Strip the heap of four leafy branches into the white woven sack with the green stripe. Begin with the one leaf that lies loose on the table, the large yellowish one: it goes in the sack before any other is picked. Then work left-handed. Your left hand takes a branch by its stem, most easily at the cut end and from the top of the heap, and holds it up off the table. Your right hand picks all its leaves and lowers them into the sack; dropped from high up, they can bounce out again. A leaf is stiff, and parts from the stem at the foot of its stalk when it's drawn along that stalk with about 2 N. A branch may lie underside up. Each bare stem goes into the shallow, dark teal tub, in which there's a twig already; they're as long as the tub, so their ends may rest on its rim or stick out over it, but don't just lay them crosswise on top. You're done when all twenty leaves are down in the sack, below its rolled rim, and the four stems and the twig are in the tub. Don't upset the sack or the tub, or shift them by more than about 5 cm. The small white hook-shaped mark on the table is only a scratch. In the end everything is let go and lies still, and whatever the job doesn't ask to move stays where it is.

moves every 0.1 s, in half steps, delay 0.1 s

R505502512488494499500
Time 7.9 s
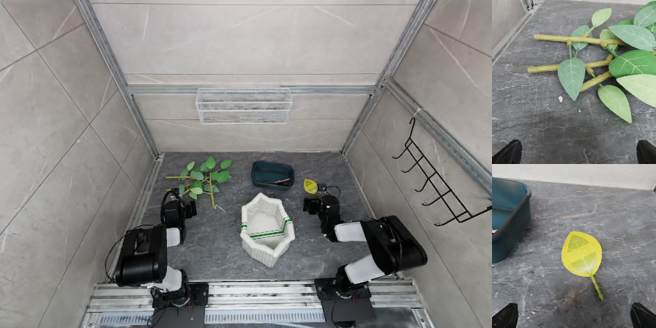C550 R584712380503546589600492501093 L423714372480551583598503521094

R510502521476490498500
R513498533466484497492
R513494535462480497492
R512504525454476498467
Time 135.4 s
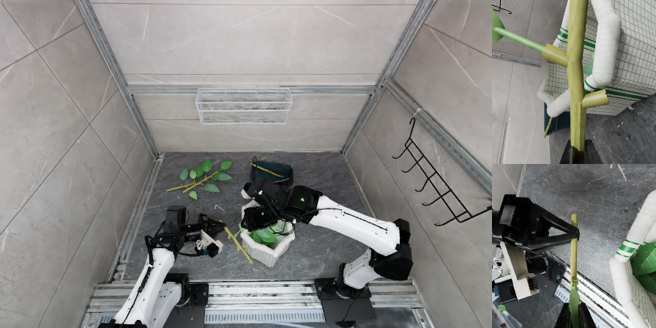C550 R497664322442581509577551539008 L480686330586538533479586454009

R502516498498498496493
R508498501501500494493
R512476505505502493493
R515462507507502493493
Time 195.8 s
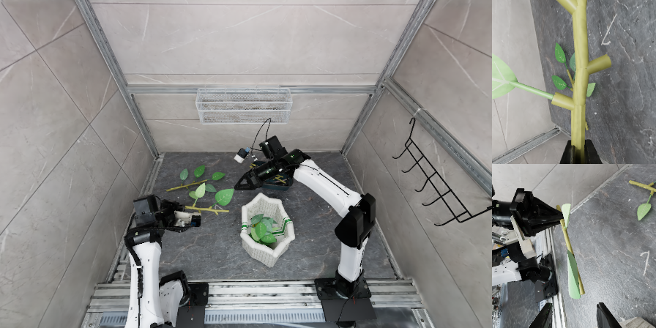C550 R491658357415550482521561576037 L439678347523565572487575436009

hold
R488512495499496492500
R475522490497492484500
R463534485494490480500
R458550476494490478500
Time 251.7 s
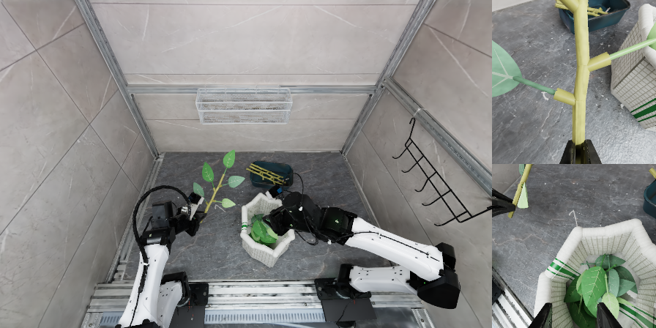C550 R517669333439565545575528560037 L458688344554559560578491438008

R431476532493530555500
R433474532493530557500
R435472532495530557500
R437470532495530557500
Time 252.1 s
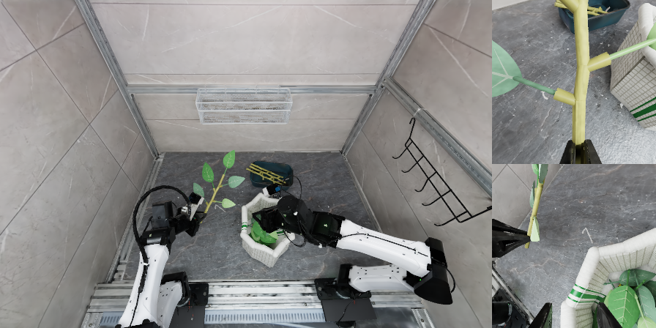C550 R508670336432554550574547549037 L458688343554559560578491438008

R437466532495530559500
R443468531495528557500
R448470531495526555500
R458470528496524549500
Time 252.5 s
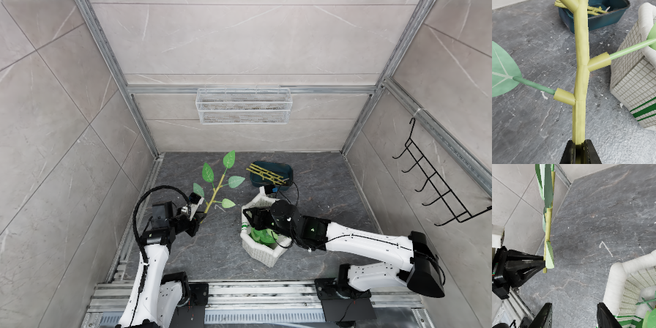C550 R500670339429543556568562539037 L458688343554559560578491438008

R464472525498522544500
R472474521499518536500
R478478518499514530500
R472486521500512522500
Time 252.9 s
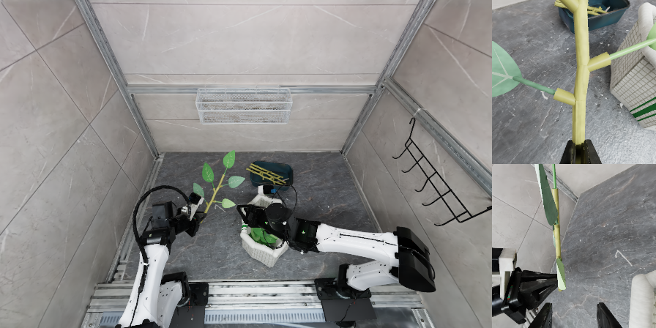C550 R495669341428533561560573532037 L458688343554559560578491438008

R462496521501508516500
R448506525503506512500
R440498529505504512500
R440480529505504516500
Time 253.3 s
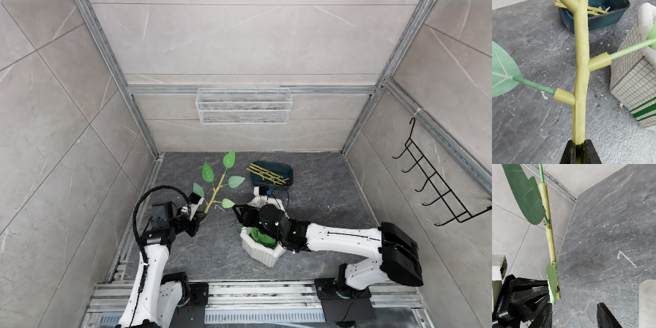C550 R490674344429533562560575529037 L458688343554559560578491438008

R446472527507504515500
R460474522505504514500
R467474517505504514500
R477472512505504512462
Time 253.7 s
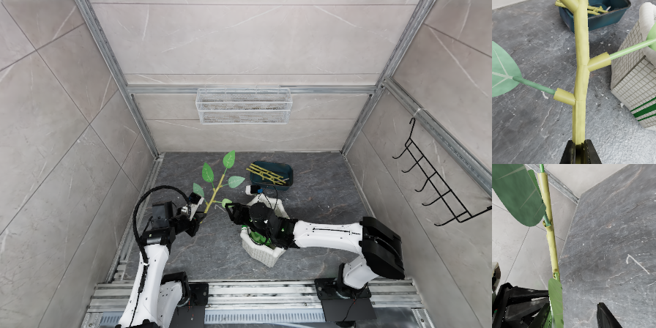C550 R483676347428531562558576529037 L458688343554559560578491438008

R483470512505504512462
R491476511505504508484
R499494512502504502493
R499494512502504502493
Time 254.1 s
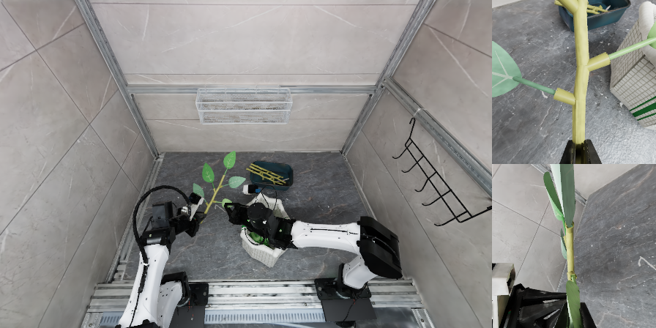C550 R481673346426528562555578531008 L458688343554560559578491438008

R499494512502504502493
R510484505504508502493 L500498502
R522476500504512500493 L500500502
R526472498504514500493 L500500502500500502492
R534466495506514497493 L498502504
R538466493506514497493 L492504505498496504492
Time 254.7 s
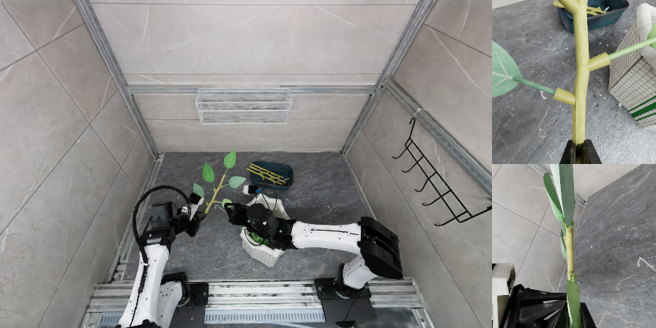C550 R481672346428528563556577530008 L459688343555559559578490438008

R538464495506514497493 L485508507499492506492
R536466495506514497493 L481510508497490508492
R538466497506514499493 L475516508495486510492
R538466497506514499493 L469520511495482512492
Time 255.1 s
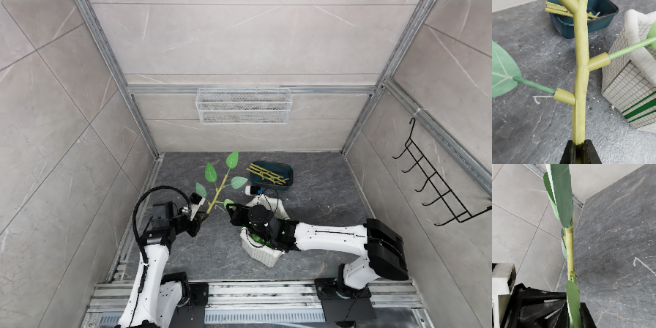C550 R483670344429528565558576530008 L461687342559557558575489435008

R540464496506514499493 L465522511493480513492
R538466499506514499493 L461524513493478515492
R536468501506514499493 L459526514491476515492
R532470503506512501493 L459526514491476515492
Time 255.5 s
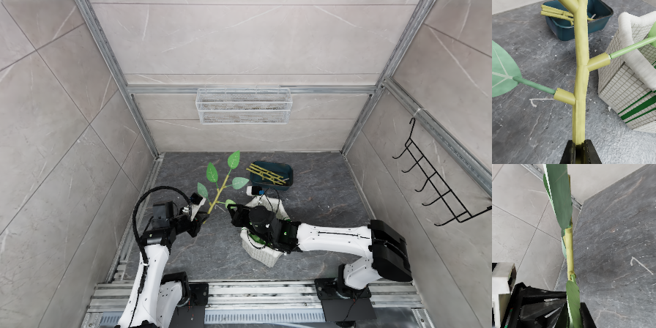C550 R486668344432529568560575528008 L460687343557558559576490436008

R522476500504508502493 L471520509493482511492
R516486497 L480516506495488507492
R511490493 L484514503494490505492
R509490493 L488512503496494502492
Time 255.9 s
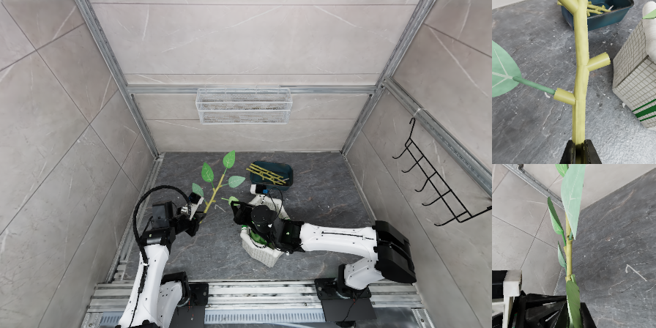C550 R488666345435527571561575527008 L458689344552560561580492440008

R506494495 L494510501
R502502496 L498506500
R500508496 L500504498
R500508496 L502504498
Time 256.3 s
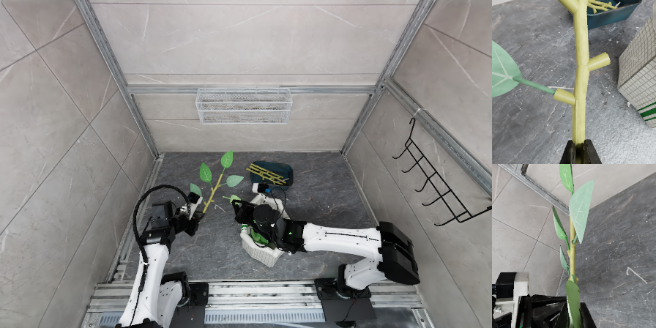C550 R489664345435526572560575527008 L456689344550562561581492442008

R500506496 L502504498
R498504496 L502504498
L502502498
hold
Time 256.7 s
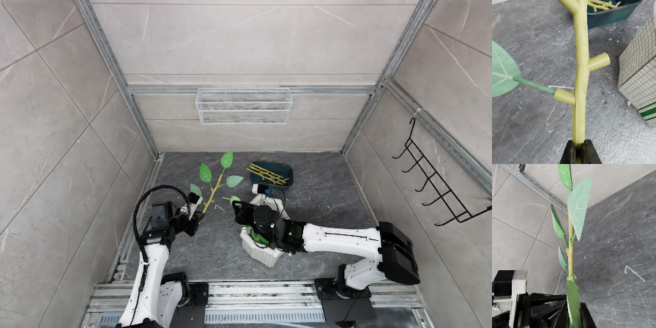C550 R489665344435527571561575527008 L456690344550562561581492442008

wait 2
R518498496497488488493
R536496495496478476493
R553494491493470466493 L493514491504510502492
R562494493492466461493 L482528481510518503492
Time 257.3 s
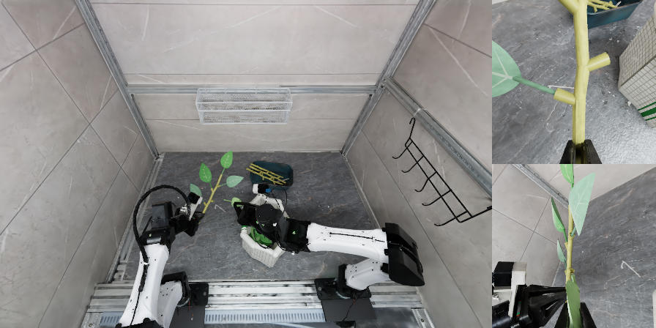C550 R492665343433531567563571530008 L456690344550562561581492442008

R557504487490462457493 L476540474516526505492
R553506483488458457493 L481540470523534506492
R550510479488456457493 L495532470523538506492
R550512477486456457493 L504528472520538504492
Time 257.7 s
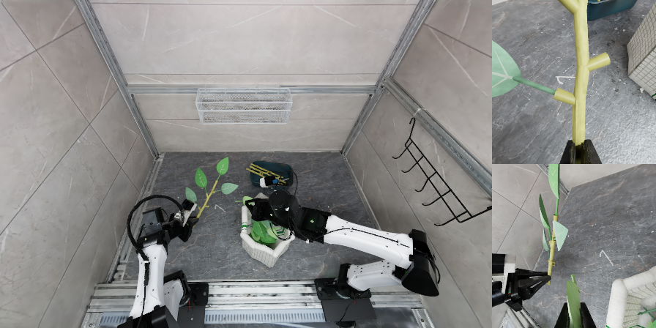C550 R502664343431547556571560538008 L449696342551559563578498438009

R548516476486454457493 L512522475516534503492
R546520476486454459493 L512520477512528501492
R542530478486452459493 L516516478510524501492
R538540479484452459493 L517512482508520499492
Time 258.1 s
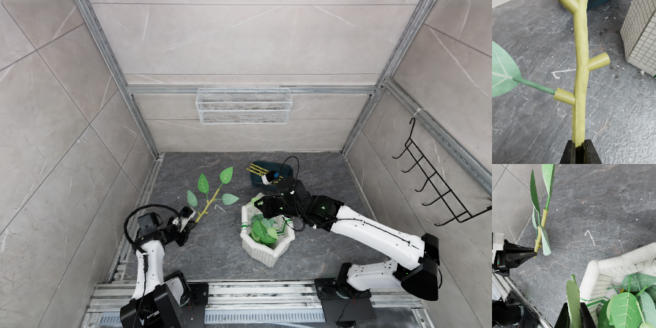C550 R511665342434564539573546550008 L447702340556557560570507428009

R530552481482452457493 L517510484504516498492
R526560482480454460493 L515508487500512496492
R522564482480454460493 L515504489499508494492
R521566484481454462493 L515500489499506494492
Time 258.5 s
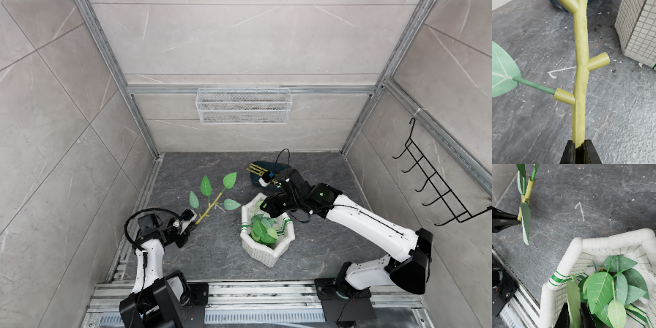C550 R515673342443579522570534562008 L447703339558557558566510425009

R515566487479454464493 L515498489499506492492
R513568489479456464493 L513496491499506492492
R513572489477456466493 L513496491499504492492
R513574489477458466493 L511498491497504492492
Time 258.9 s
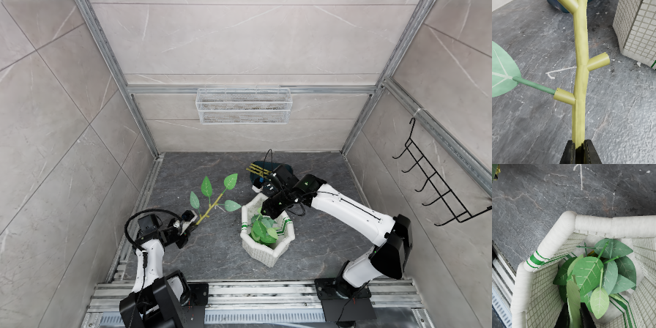C550 R516682341454589507563527573008 L448704339559556558565510425009

R515568489475460468493 L509500491495502494492
R513562489475464470493 L507500493496502496492
R515546489478472476493 L504500496
R517536488480478480493
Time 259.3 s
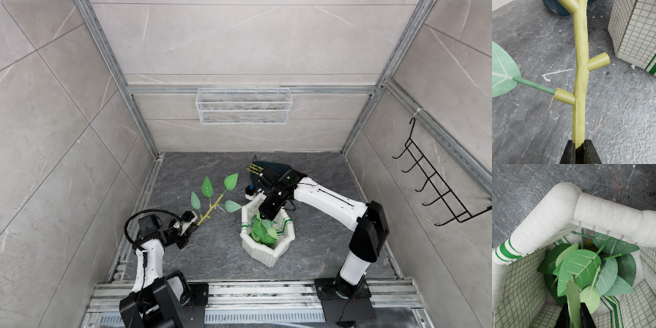C550 R516692342469595493552523582008 L449703338561556557564508424009

R517522488485486485493
R515512489487494491493
R515506491489498493531
R513504491489500493531
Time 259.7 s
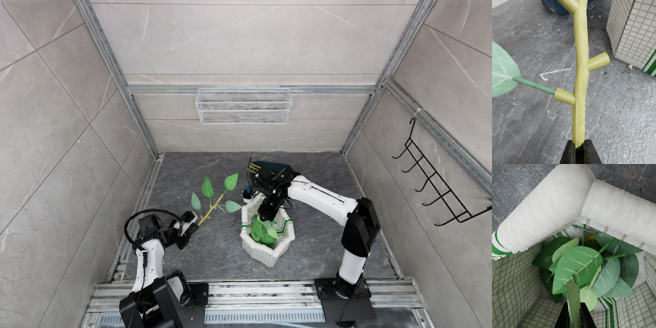C550 R517695341474596488546523586015 L449704337561556556564507424009

R503494490494510503522
R493482489499520512500
R485470487504528522500
R477456488507534532500 L498498502
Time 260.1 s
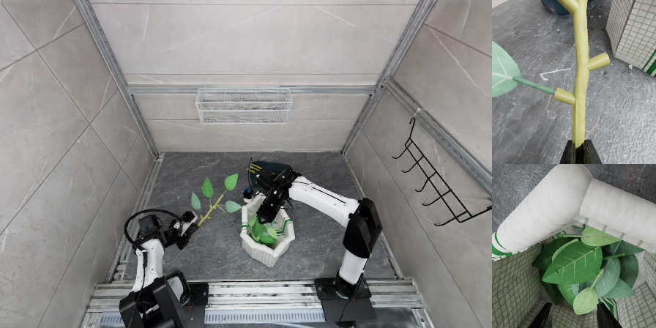C550 R517694341470595491549523584037 L449704337561556556564506424009

R467450489507536536500 L498498502
R461452491505538538500 L498498502
R459454494506538540500 L498498502
R459454496506538542500
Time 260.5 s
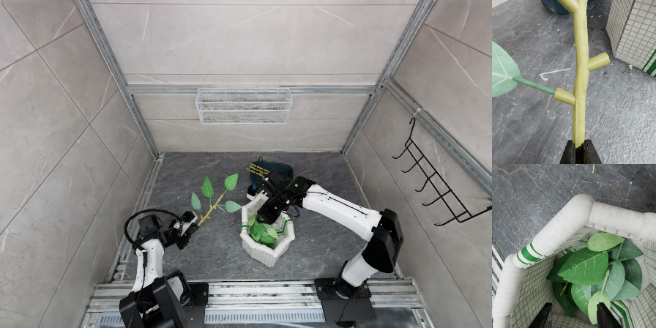C550 R514687339454589505557526578037 L449704337561556556564507424009

R460450500506538542500
R460446504508538543500
R461446508508540543500
R461446509508540543500
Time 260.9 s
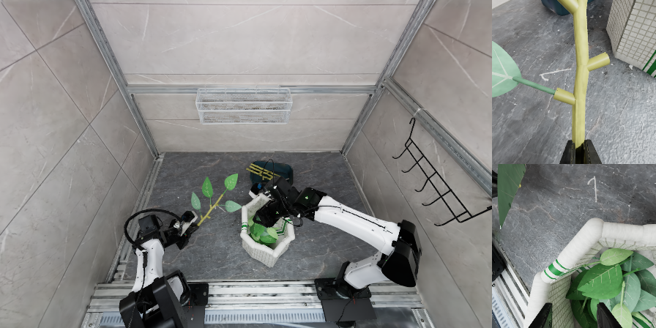C550 R510681336440578518563532570037 L449703338561556556564507424009

R461444513510538545500
R461442517510538547500
R464444521510538549500
R462442523510538549500
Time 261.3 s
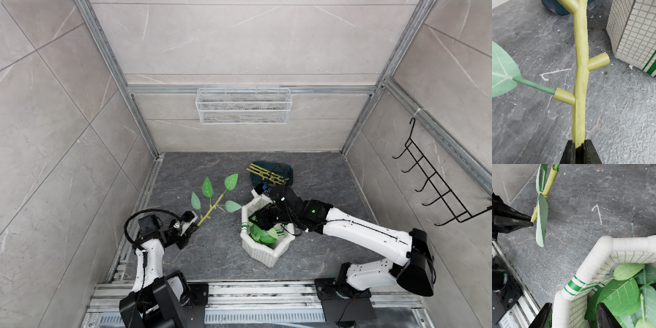C550 R505676336431565531567541563037 L449703338561556556564507424009

R470450525508530539500
R472450525509528537500
R476452526509526535500
R478456520507524534500
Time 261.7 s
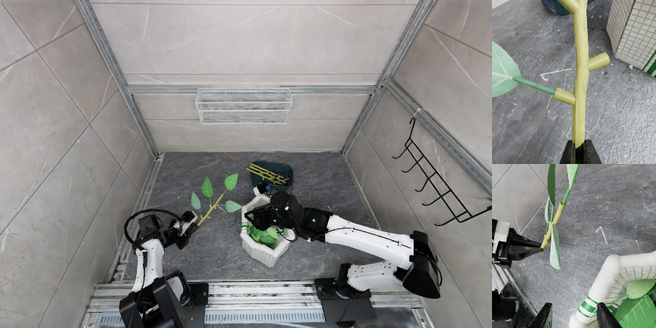C550 R502672337427555541568547557037 L449703338561556556564507424009

R481460518507518530500
R484460520506518528500
R483462518506516528500
R481462516507518530500
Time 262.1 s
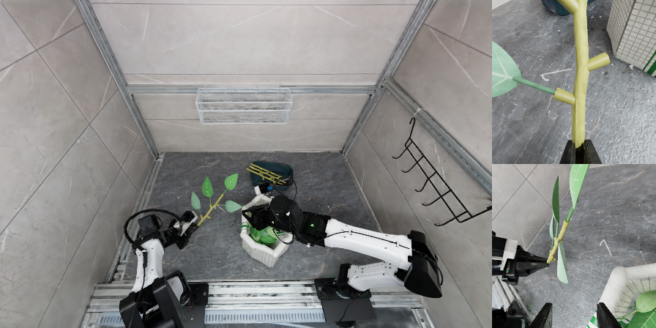C550 R500670338426545549567551554037 L449703338561556556564507424009

R481464516505516530500
R485470513504514524500
R489474513502510518500
R491482511501506512500
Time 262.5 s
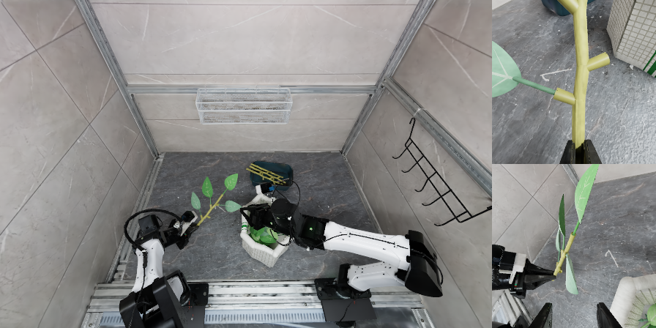C550 R498667339425538554565555552037 L449703338561556557564507424009

R493488509499504510500
R493490509499504508500
R493490509499504508500
R495494507499504506500
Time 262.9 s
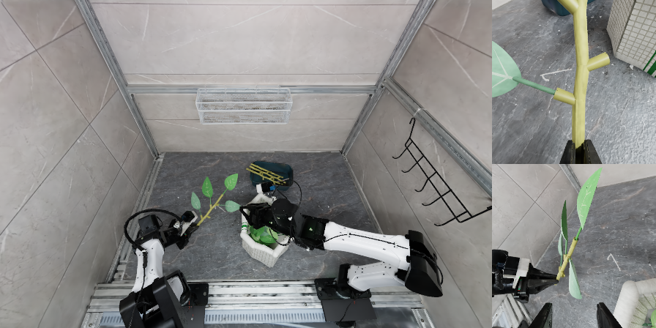C550 R498665340425536555565557551037 L449703338561556557564507424009

R495496507
R496500504
hold
hold
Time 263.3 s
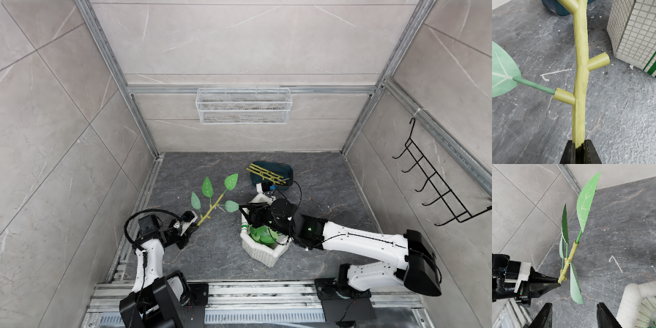C550 R497665340425535556564558550037 L449703338561556557564507424009

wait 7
R492506505493492495500
R487514509485484489500
R475526510477476484500
R471542509470470479500
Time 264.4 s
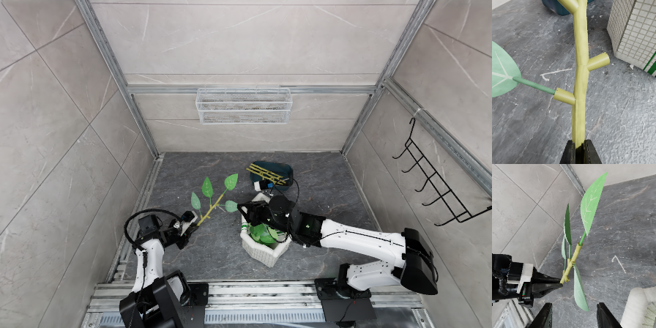C550 R495665343423538552563560550037 L449703338561556557564507424009

R462552499474472480500
R459558494480476482500
R463552491487482487500
R468540497491488491500
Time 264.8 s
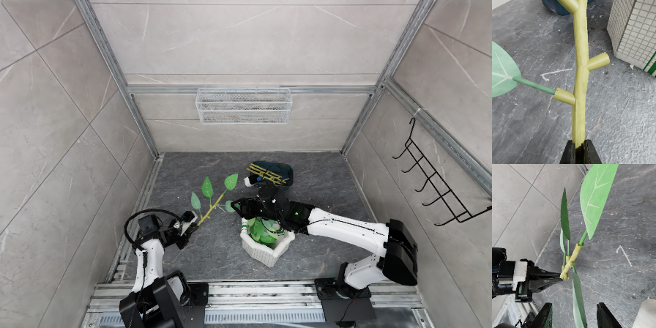C550 R489670345422547542563560549037 L449703338561556557564507424009

R476524496496490496500
R482514496498492498500
R488506495500494500462
R492498495502494500462
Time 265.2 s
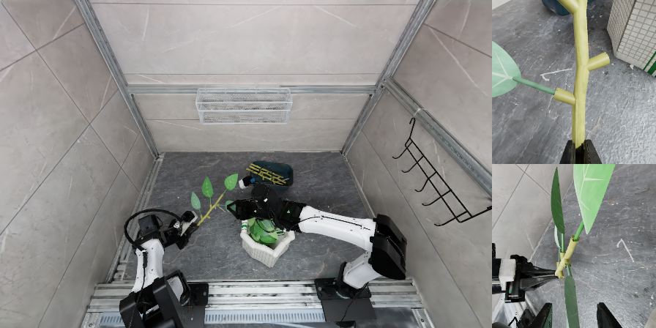C550 R486676346423551538564560548016 L449703338561556557564507424009

R494494497502494502484
R498498496502496500492
R498498496502496500492
R498498496502496500492
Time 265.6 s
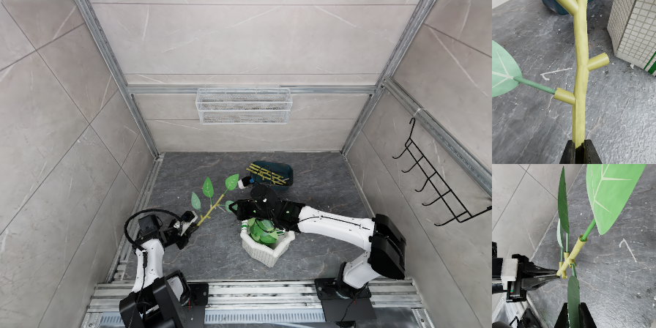C550 R485675345422550538563560549008 L449703338561556556564507424009

R509486489504500498492 L500500500
R517478482504502496492
R522474482504504496492 L498500500500498498492
R530468481506508495492 L498502500498498500492
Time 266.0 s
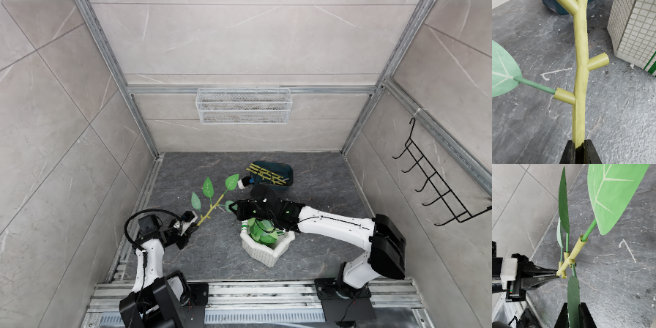C550 R485675345423551538563559550008 L449703338561556556564508424009

R534468481506508495492 L494506501
R535470483504508496492 L490512501492494503492
R533472485504508496492 L484516501490490505492
R535474485504508496492 L478522500487488507492
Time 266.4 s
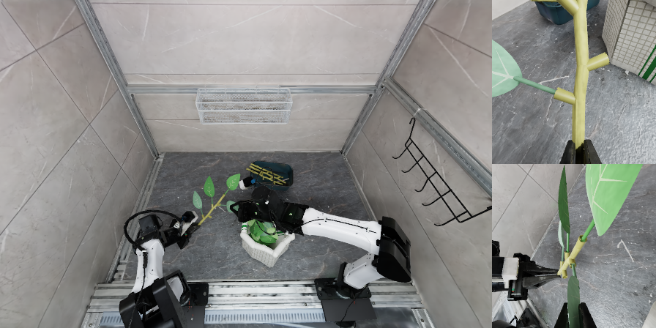C550 R487672343424550541565558550008 L451701338564552556562508422008

R535474485504508496492 L474526500485484509492
R539472485502508496492 L470528501483482510492
R537476487502508496492 L468530501483482512492
R535478489502508496492 L466532501481480512492
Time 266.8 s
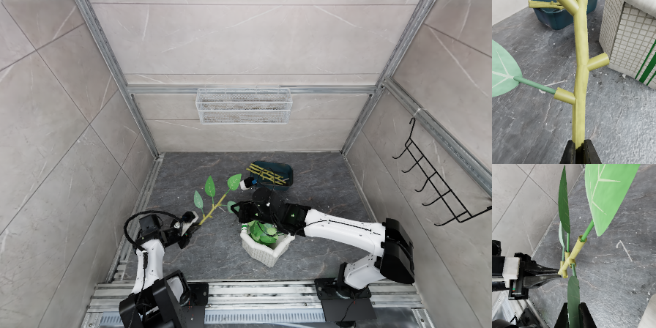C550 R487670342424550542566557550008 L452700338566550556560509421008

R533482491500506496492 L466534501479480512492
R534482493500506496492 L466534501479478512492
R534482493500506496492 L464536501479478512492
R532482493500506496492 L464536501479478512492
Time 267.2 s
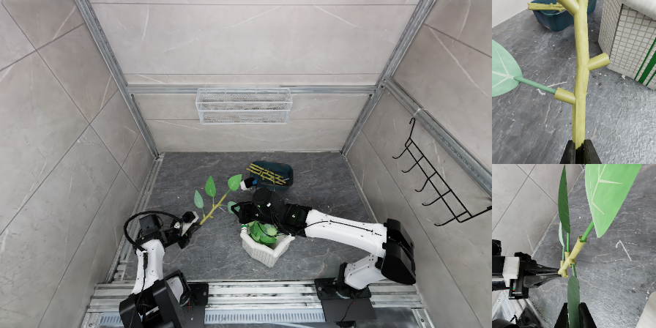C550 R488670341425550543566556550008 L452700338566550556560510420008

R530486495500506496492 L462538501477478510492
R526490498500506496492 L462540501477476512492
R526490498500506496492 L460540502477476512492
R526490498500506496492 L460540502477476512492
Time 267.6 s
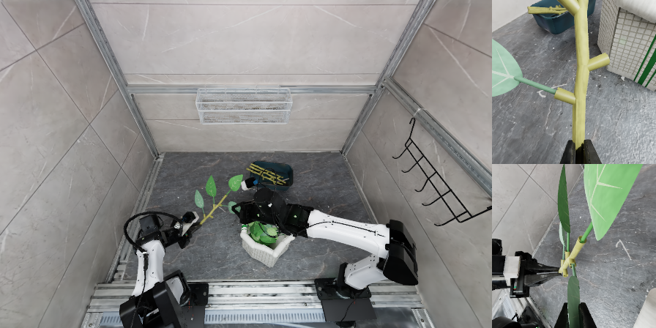C550 R488669341425550543566556550008 L453699338567549556559511420008

R526490498500506496492 L460540502477476512492
R526490498500506496492 L460540502477476512492
R526490498500506496492 L460540502477476512492
R526490498500506496492 L462538503477476512492
R524490498500506496492 L462540501477476512492
R524490498500506496492 L460540502477476512492
R524490500500506496492 L460540504477476512492
R500500500500500500492 L500500500500500500492
hold
L498504500
L498506500
R500496498502506498492 L494510501494496501492
R499492494504510498492 L490514501492494503492
R500488496506514497492 L486518501488490503492
R500486496504514498492 L482522502486488505492
R502482496502512498492 L478526502483486508492
R504480498500510498492 L474532502481482508492
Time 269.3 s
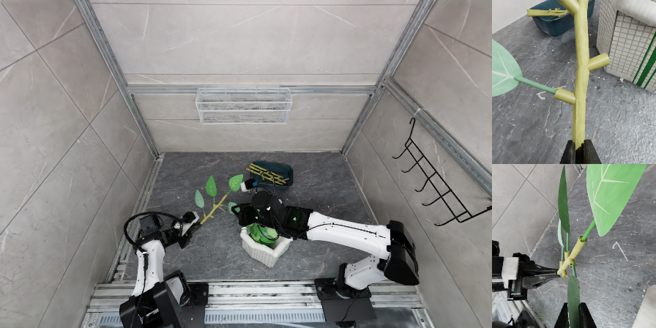C550 R488668339428551547569553549008 L453699337568547556559511420008

R508480497500508500492 L470534503479480510492
R512480497500508500492 L468538503477480510492
R510482497500506502492 L466538503477478512492
R510484497 L466538503477478512492
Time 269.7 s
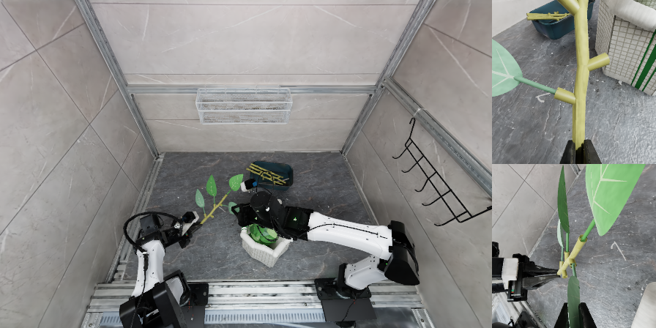C550 R488667339429551548571552548008 L454698337569546556558511419008

R510484499 L466538503479478512492
R510484499 L466540503477478512492
R510484499 L466540503477478512492
R510484497 L466538503479480512492
R510484497 L466538503479480512492
R510484499 L466538503479480512492
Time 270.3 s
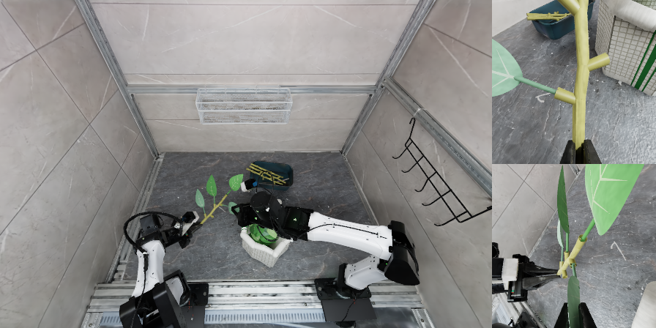C550 R488667339429551549571552548008 L454698337569546556558511420008

R510484499 L466536503479480514492
R510486499 L466536503479480514492
R510486499 L466536503479480514492
R510486499 L466536503479480514492
R510486499 L466536503479480514492
R508486499 L466536503479480514492
R508486499 L466536503479480514492
R500500500500500500492 L500500500500500500492
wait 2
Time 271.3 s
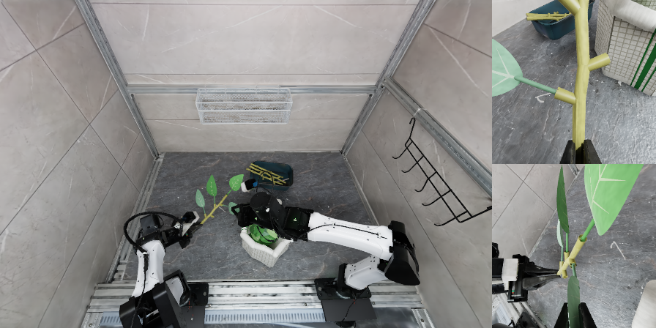C550 R488667339429551549571552547008 L454698337569546556558511419008

L498506500
L496506500
L496506500
R500492502498500496492 L490512501492494503492
R500484502495498494492 L486516501490490505492
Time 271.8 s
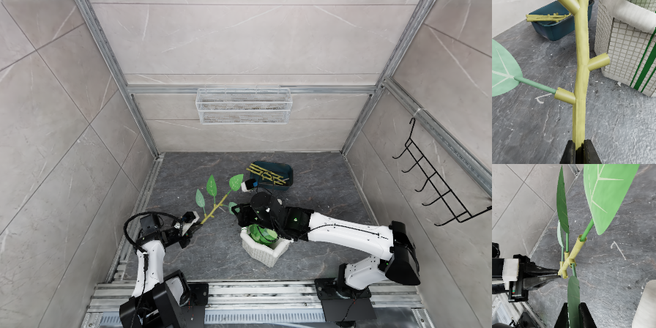C550 R488666339429551549571552547008 L454698337569546556558511419008

R500486502495498494492 L486518501491490507492
R500492498502504500492 L478526502485486509492
R499496492508510505492 L472536502479482512492
R502496496511512507492 L470538503479482512492
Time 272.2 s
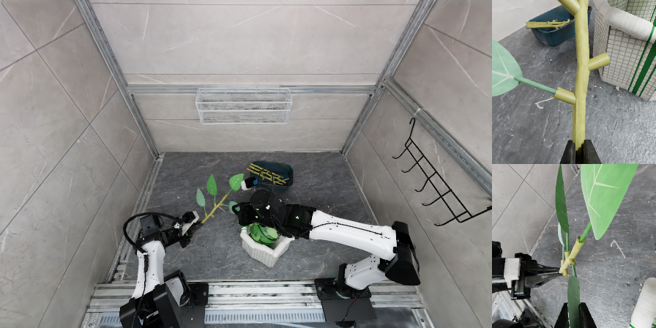C550 R489664338431553549572551547008 L455696337571543556557512419008

R504490498509510507492 L468540503475480512492
R508482499503504506492 L466544503473478514492
R510476499 L462546503473476514492
R510474499500500504492 L462546503471474515492
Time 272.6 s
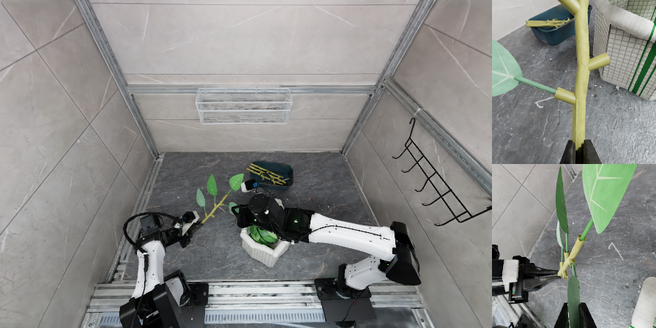C550 R489665337432552552573550546008 L455697337571544556557511419008

R510474499 L462546503473474514492
R510474499 L462546505473474514492
R508474497 L460546506473474516492
R508476497 L460546504473476516492
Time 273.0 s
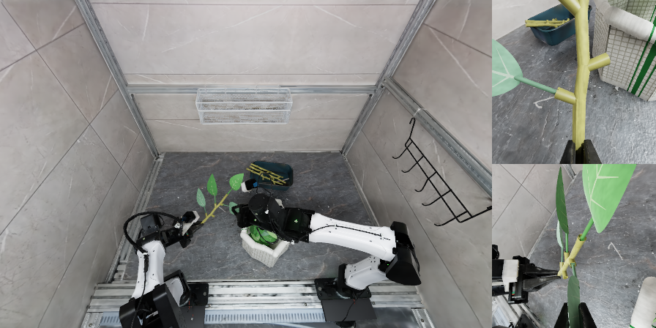C550 R489664338432552552573550546008 L455696337571544556557510419008

R508476497 L460546504473476516492
R508476497501498506492 L460546504473476516492
R508476495501498506492 L460546504473476516492
R508476495501498506492 L460546504473476516492
R506476495501498506492 L460546504473476516492
R508476495501498506492 L460546504473476516492
R506476495501498506492 L460546504473476516492
R506476495501498506492 L460546504473476516492
R506476495501498506492 L460546504475476516492
R500500500500500500492 L500500500500500500492
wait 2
L498504500
R505498506501494508492 L494508501496496502492
R509498507501486516492 L490512501494494503492
R510494505500482522492 L488516501490492505492
R510492505502480522492 L484520501489488507492
